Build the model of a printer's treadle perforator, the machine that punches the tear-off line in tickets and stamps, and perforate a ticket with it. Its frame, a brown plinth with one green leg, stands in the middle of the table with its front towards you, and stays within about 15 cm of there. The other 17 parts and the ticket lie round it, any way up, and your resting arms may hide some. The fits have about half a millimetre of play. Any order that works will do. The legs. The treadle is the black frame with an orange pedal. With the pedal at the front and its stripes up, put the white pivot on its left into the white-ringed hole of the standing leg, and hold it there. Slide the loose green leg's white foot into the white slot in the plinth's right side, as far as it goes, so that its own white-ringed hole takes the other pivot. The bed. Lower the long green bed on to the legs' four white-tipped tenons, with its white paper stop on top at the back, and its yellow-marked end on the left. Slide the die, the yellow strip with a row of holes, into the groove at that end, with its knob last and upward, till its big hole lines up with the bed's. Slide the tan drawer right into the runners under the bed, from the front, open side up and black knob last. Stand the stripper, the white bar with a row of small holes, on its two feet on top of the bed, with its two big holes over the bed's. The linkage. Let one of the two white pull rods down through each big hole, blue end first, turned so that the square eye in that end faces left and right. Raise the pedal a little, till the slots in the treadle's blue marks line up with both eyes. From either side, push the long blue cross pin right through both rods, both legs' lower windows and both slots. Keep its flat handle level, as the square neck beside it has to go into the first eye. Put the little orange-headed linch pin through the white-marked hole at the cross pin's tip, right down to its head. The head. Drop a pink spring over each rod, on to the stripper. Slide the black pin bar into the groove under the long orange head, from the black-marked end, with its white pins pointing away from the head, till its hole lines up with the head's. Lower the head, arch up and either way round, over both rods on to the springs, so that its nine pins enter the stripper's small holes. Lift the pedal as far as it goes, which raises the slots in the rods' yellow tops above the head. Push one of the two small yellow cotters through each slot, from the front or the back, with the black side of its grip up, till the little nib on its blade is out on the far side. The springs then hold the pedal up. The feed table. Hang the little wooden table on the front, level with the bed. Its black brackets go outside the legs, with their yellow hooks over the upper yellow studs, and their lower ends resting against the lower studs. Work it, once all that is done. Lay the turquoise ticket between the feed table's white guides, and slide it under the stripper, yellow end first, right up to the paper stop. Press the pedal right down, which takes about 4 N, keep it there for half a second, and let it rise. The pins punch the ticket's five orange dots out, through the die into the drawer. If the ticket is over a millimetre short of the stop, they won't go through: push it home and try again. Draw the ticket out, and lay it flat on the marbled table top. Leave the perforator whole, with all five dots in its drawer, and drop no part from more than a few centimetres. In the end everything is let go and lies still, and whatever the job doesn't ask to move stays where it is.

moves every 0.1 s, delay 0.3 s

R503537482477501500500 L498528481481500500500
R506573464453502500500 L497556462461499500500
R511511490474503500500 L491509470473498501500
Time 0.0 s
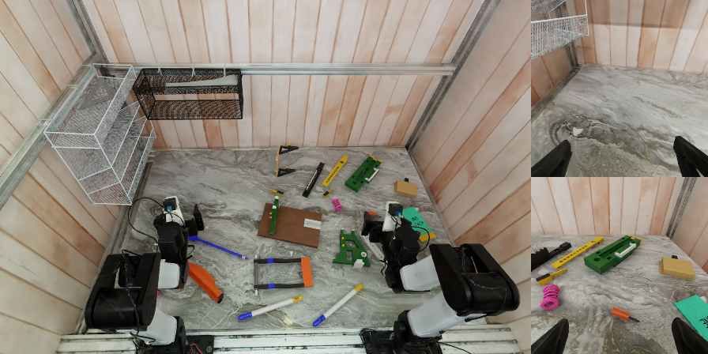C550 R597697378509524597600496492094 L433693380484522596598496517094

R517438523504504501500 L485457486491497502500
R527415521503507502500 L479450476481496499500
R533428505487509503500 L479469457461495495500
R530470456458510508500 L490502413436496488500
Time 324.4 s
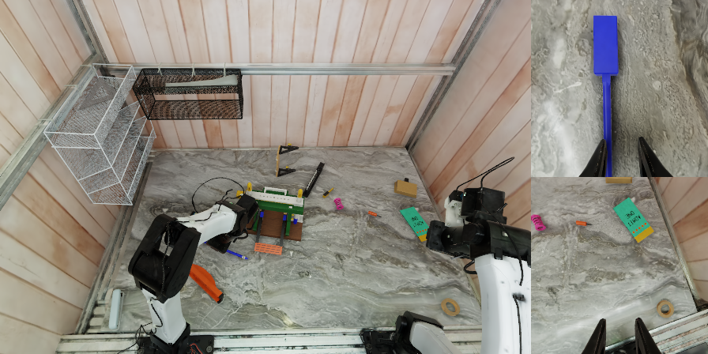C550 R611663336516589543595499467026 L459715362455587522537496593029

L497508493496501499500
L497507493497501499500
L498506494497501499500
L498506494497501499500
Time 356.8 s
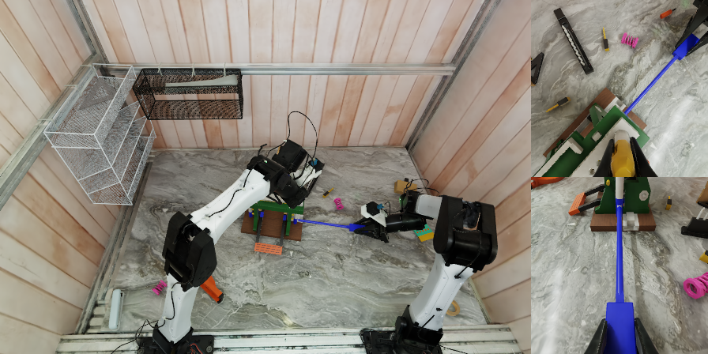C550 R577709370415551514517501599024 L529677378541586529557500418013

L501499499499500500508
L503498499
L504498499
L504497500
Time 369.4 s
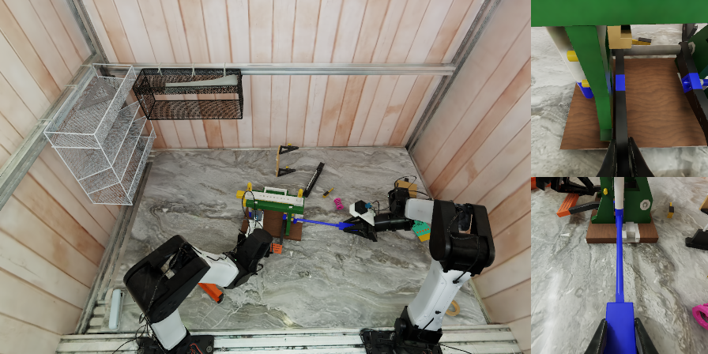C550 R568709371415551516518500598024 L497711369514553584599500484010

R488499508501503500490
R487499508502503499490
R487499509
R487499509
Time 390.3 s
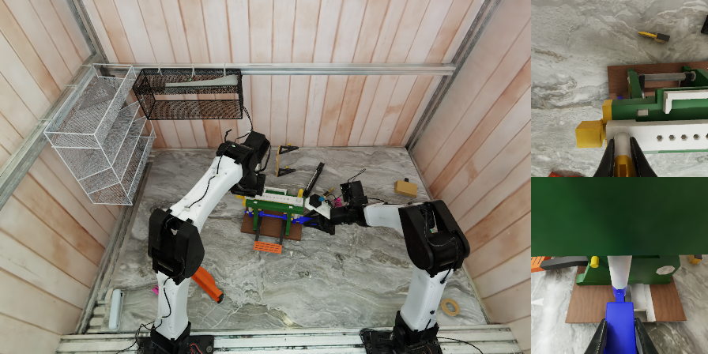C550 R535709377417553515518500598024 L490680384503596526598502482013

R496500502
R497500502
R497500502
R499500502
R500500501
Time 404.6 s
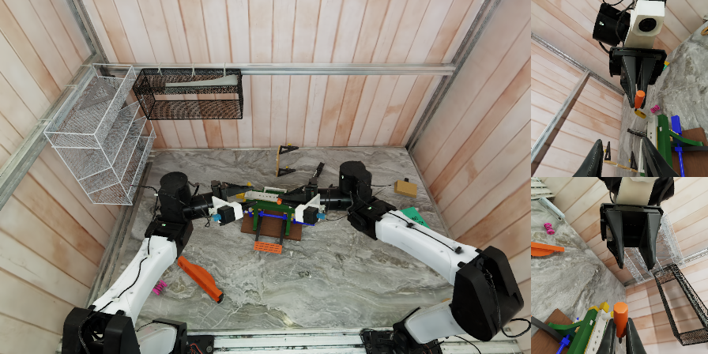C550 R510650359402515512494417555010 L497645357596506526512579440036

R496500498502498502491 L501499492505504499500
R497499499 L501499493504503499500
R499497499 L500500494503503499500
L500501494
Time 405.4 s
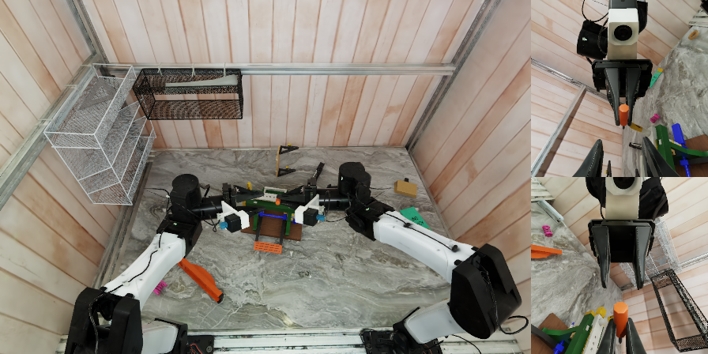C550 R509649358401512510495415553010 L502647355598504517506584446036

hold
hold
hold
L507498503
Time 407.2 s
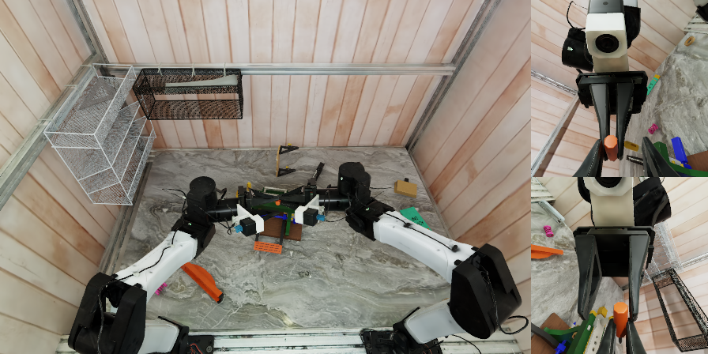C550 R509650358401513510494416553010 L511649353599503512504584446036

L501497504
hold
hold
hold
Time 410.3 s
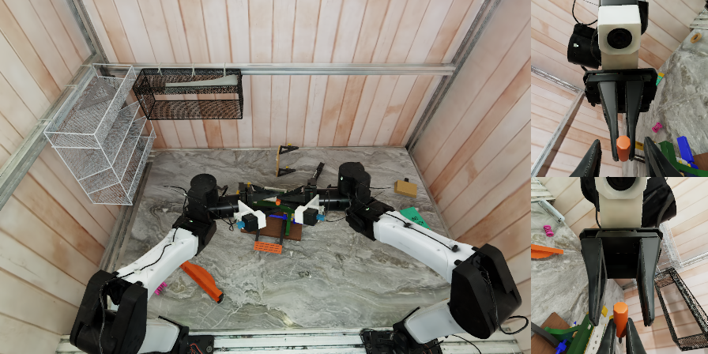C550 R509650358401513510494416554010 L512648355599503515506585447039

L494501500
L489501499
L487502498
L489504498
L491508497497501501500
L491510497496501502500
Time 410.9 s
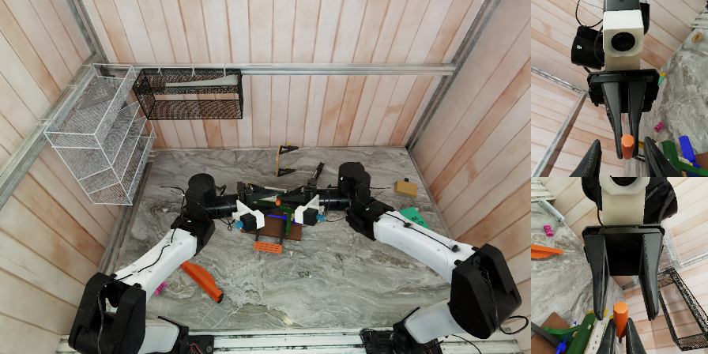C550 R509650358401513510494416554010 L510646355599502515506585448039

L490511497496501502500
L489511496496501502500
L490512496496502501500
L493513496495501501500
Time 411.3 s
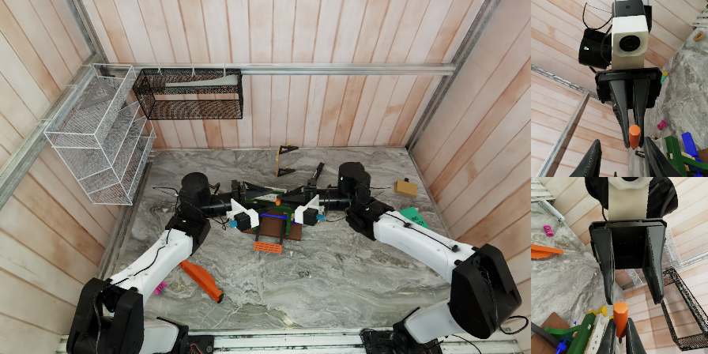C550 R509650358401513510494416554010 L507645355599501516507586450039

L496514496495501501500
L498514496495501501500
L498513497495501501500
L498514498495501501500
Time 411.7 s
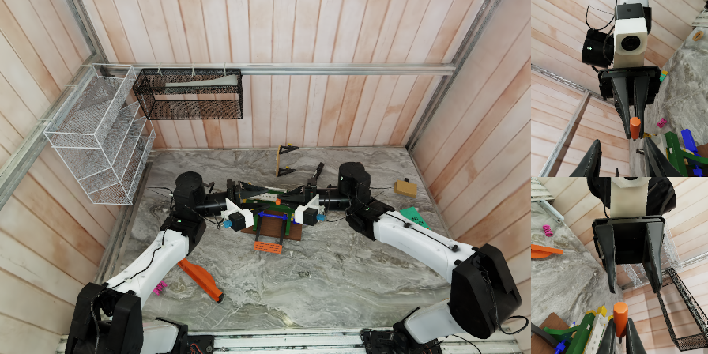C550 R509649358401513510495416553010 L505644355599501516507586450039

L498514498495501501500
L499511499496501501500
L499507500497500501500
L500504500
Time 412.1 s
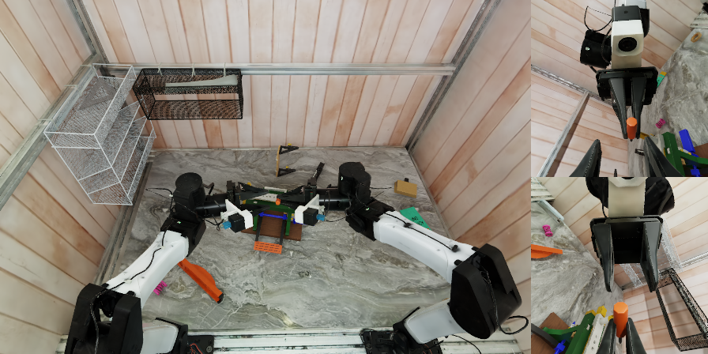C550 R509649358401513510495416553010 L504645355599502515506586449039

L500504501
L500503501
L500502501
hold
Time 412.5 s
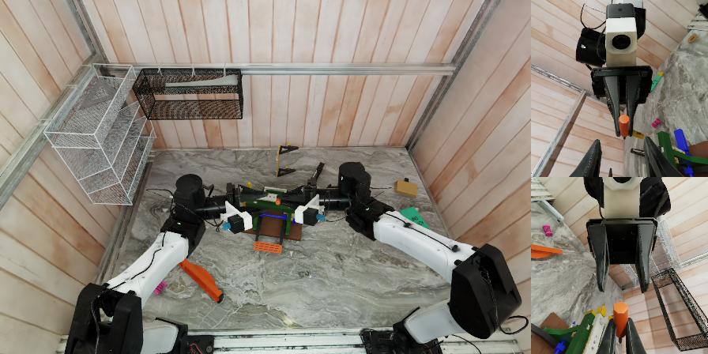C550 R509649358401513510495416553010 L504647354599502514506585447039

hold
hold
L506501503
L511501505500499499500
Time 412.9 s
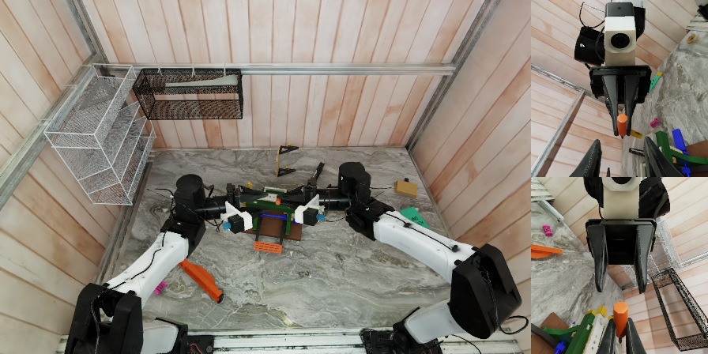C550 R509649358401513510495416553010 L504647354599503514505584446039

L514501507
L515499507
L513496506
L511493506503498498500
L511491505503499498500
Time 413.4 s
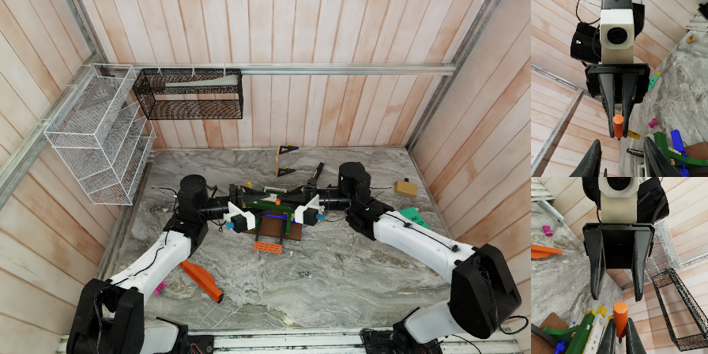C550 R509649358401513510495416553010 L506649355599504514505583445039

L512491504503500498500
L512491502
L510490503503500498500
L507488503503500498500
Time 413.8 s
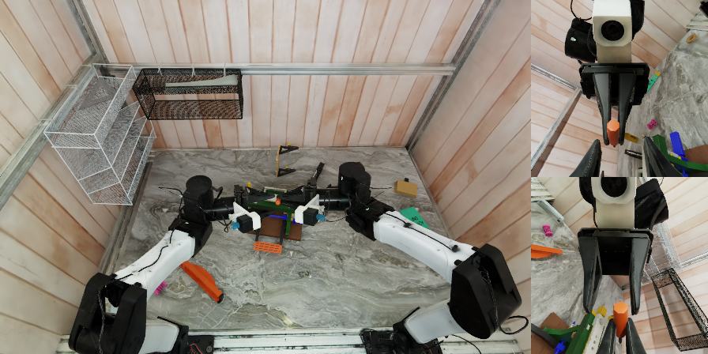C550 R509649358401513510495416553010 L509650355599504515505583444039

L506489503503500498500
L505489503503500498500
L505489503503500498500
L505489503503500498500
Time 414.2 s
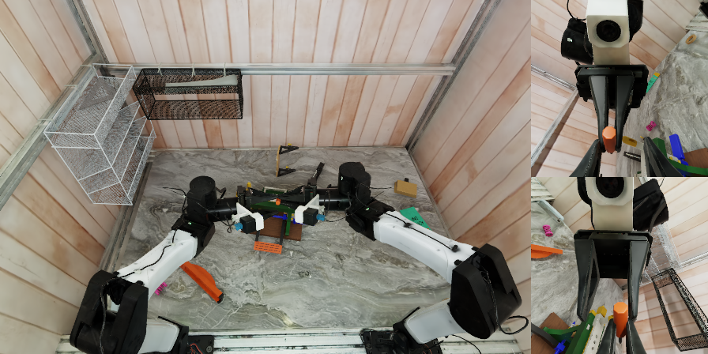C550 R509649358401513510495416553010 L510651355599504514505583444039

L504489503503500499500
L502492502
L501495501
hold
hold
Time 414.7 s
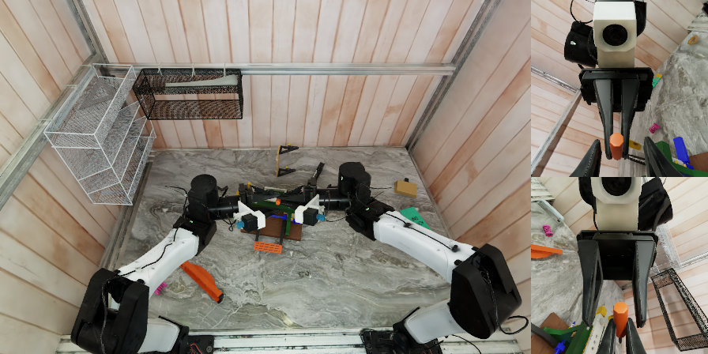C550 R509649358401513510495416553010 L512649356599503514505584445039

L500501500500500500474
L500501500500500500474
L500501500500500500486
L500500500500500500493
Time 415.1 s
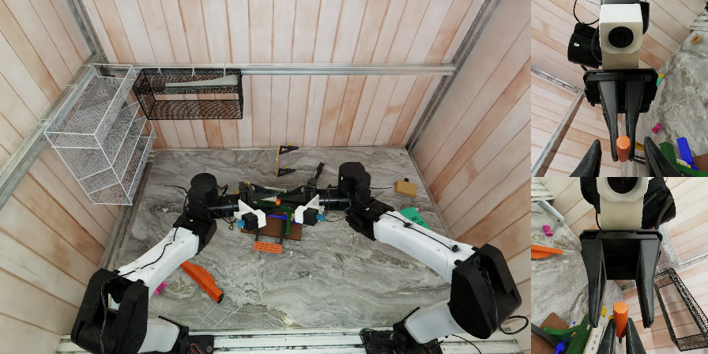C550 R509649358401513510495416553010 L512648356599503514506584446033

L500500500500500500493
L500501500500500500493
hold
hold
L500501500500500500480
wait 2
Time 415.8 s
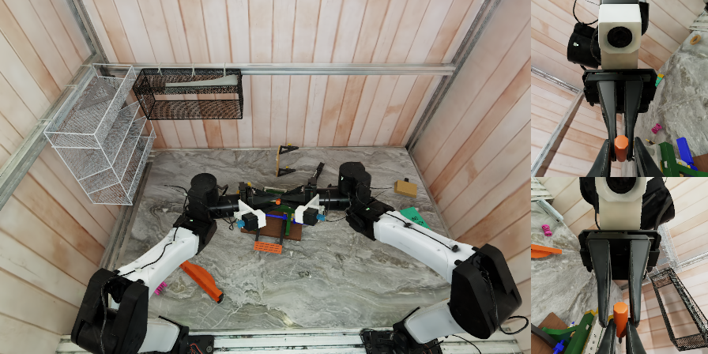C550 R509649358401512510495415553010 L512648356599503514505584446021

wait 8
L500500500500500500519
L500500500500500500519
L500500500500500500517
hold
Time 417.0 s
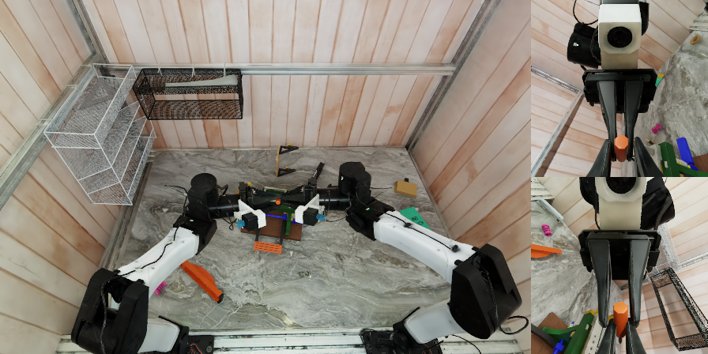C550 R509649358401512510495415553010 L512648356599503514505584446022

hold
hold
hold
hold
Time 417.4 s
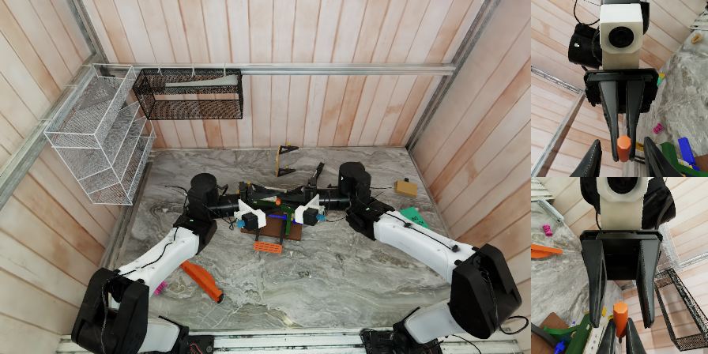C550 R509649358401513510495415553010 L512648356599502514506584447039

L493501499
L488501499
L485501498
L487501496
L488500494
L489498492
L488498492
L487498492
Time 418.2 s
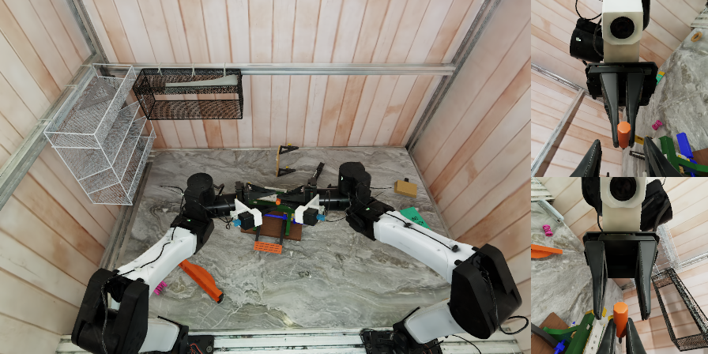C550 R509649358401513510495415553010 L509648357599502515506584446039

L487499492
L490499493
L494499493
L496499493
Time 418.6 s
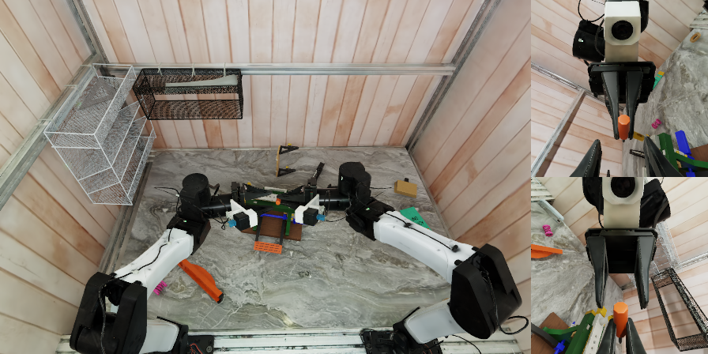C550 R509649358401513510495415553010 L507648357599502515506584446039

L496499494
L496499494
L496499494
L497499495
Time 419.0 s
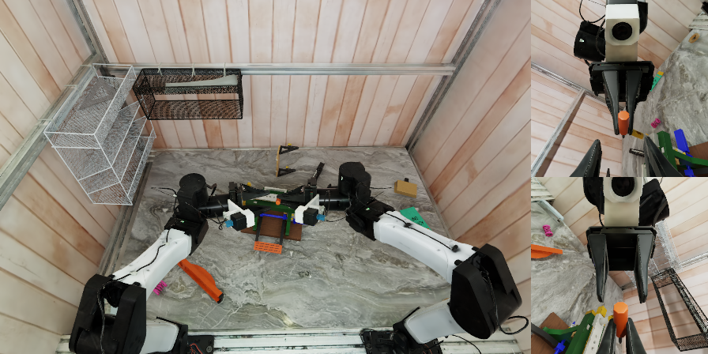C550 R509649358401513510495416553010 L505648356599502515506584446039

L498500497
hold
L500502500
hold
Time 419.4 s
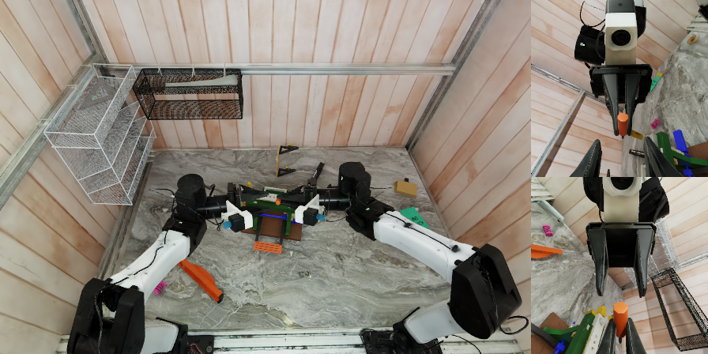C550 R509649358401513510495416553010 L505647355599502514506584446039

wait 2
L507500503500498500500
L512499504
L514499506500497500500
L514499507500497500500
L513499509500497500500
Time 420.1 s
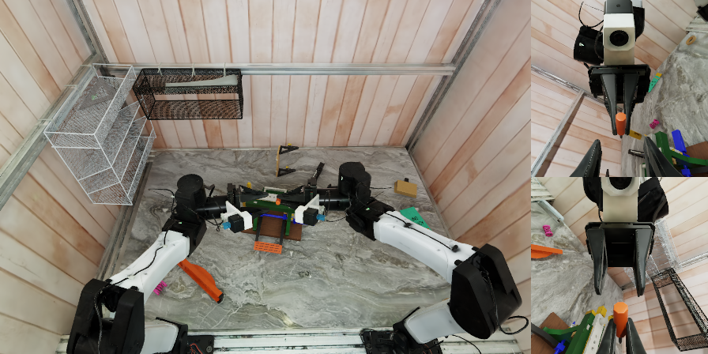C550 R509649358401513510495416553010 L505648355599502514505584446039

L511498510500497499500
L511497508
L511495507501499499500
L512493505
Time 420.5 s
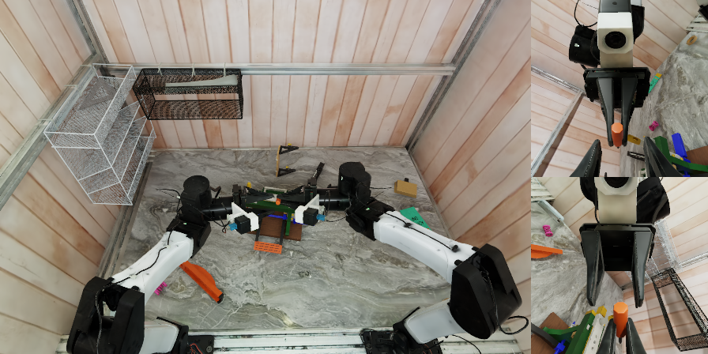C550 R509649358401513510495416553010 L508649354599503514505584445039

L510493506
L508492507
L506491507
L505491507
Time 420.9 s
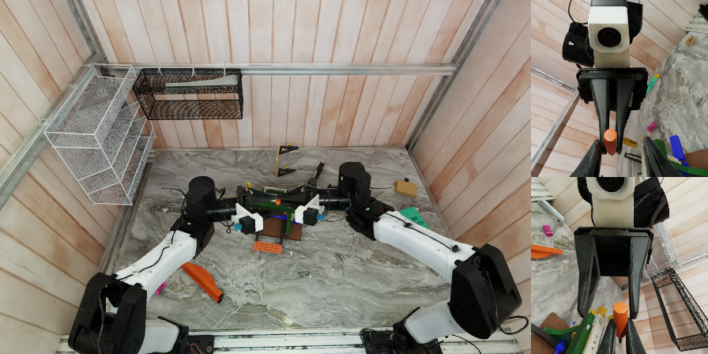C550 R509649358401513510495416553010 L510650354599504514504583444039

L505491507
L505491506
L504493505
L502495503
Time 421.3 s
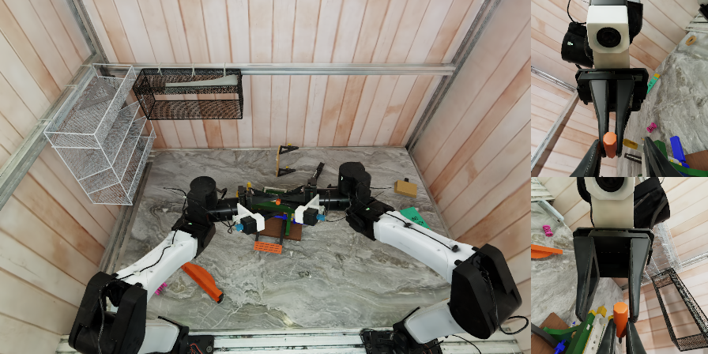C550 R509649358401513510495416553010 L511650354599504514504583445039

L501497502
L500498501
hold
hold
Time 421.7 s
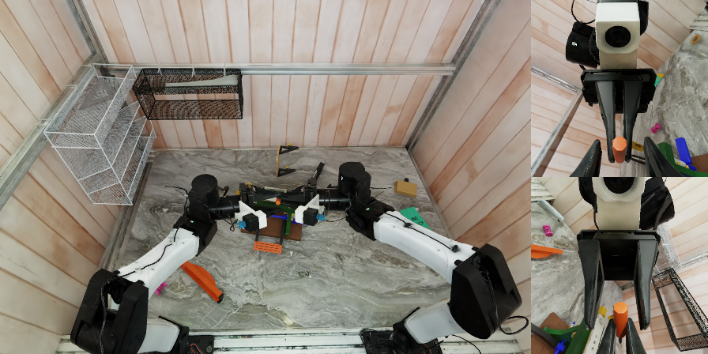C550 R509649358401513510495416553010 L512648356599503515506584446039

L500500500500501500474
L500500500500501500474
L500500500500501500486
L500500500500501500492
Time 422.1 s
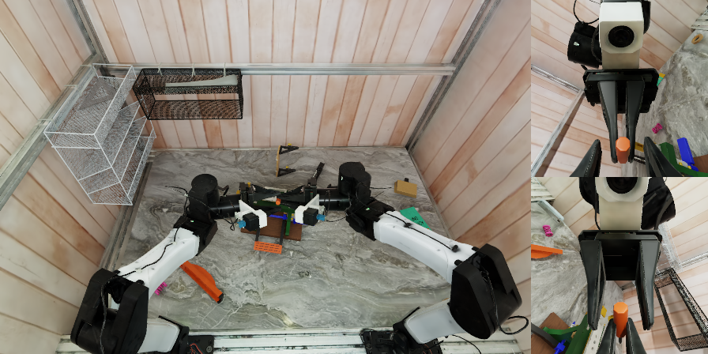C550 R509649358401513510495416553010 L512648356599502515506584446033

L500500500500501500492
L500500499500500500492
hold
hold
L500500499500500500479
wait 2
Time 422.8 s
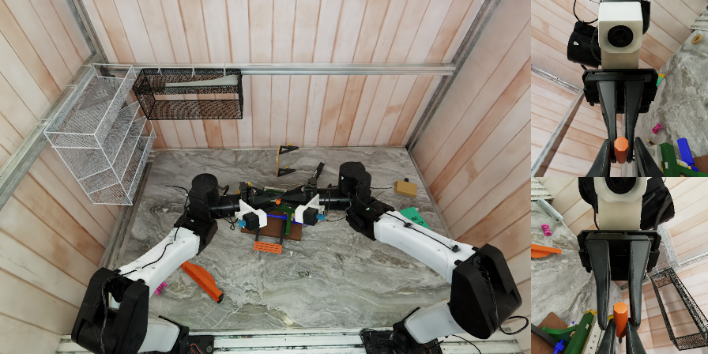C550 R509649358401512511495415553010 L512648356599502515506584446022

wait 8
L500500499500500500519
L500500499500500500519
L499500499500500500516
R501501502 L499500500
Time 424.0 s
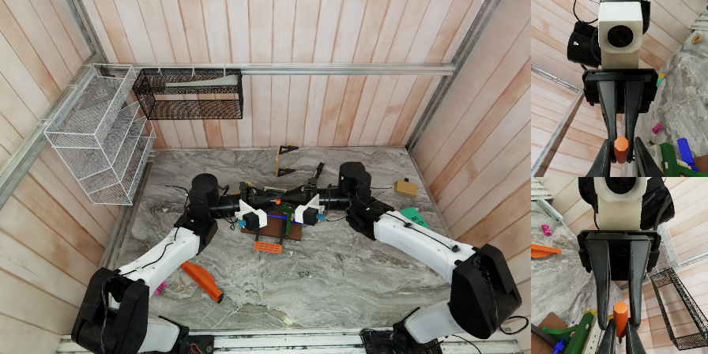C550 R509649358401512511495415553010 L512648356599502515506584446022

R501501503
R501501503
R501501503
R501501503
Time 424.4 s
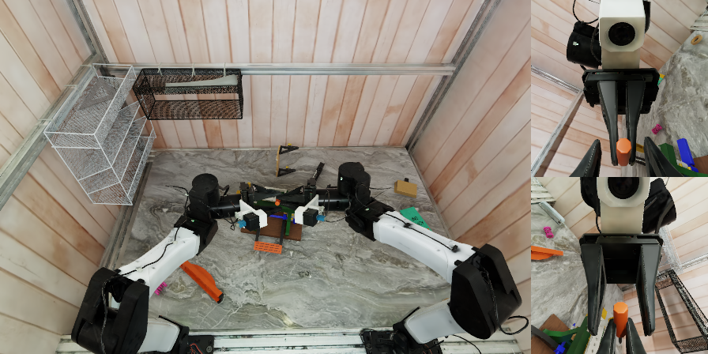C550 R509649358401512509494415553010 L512648356599502514506584446039

R501501503 L493500500
R501501502 L488501499
L486501498
L488503498
L491504497
L491506496
L490506496
L490505496
